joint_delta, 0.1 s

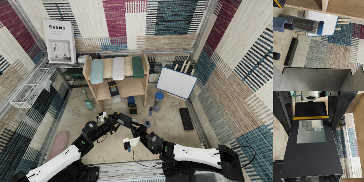R joints 71 57 27 25 29 -79, 199 -18 245, 76 65 -10, 17 -6 98, 32. L joints -38 55 27 20 14 -96, 252 57 234, 60 -78 -15, 21 -3 98, 61. Camera -83 -31 900, 64 -4 -77, -6 -100 0

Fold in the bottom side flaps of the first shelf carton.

R525403438501499499499 L498497501497503500497
